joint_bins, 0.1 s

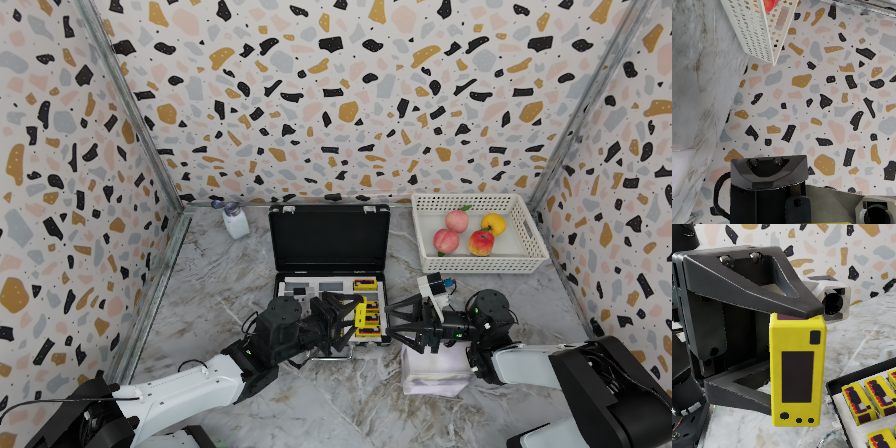R joints 18 86 21 66 -67 23, 235 -63 190, 8 100 0, 93 -8 -35, 59. L joints -44 70 30 26 13 -103, 250 10 197, 53 -81 -23, 35 -4 94, 60. Camera -126 47 873, 67 0 -74, 1 -100 0

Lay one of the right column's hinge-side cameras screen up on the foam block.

128 128 128 128 128 128 163 128 128 128 128 128 128 128
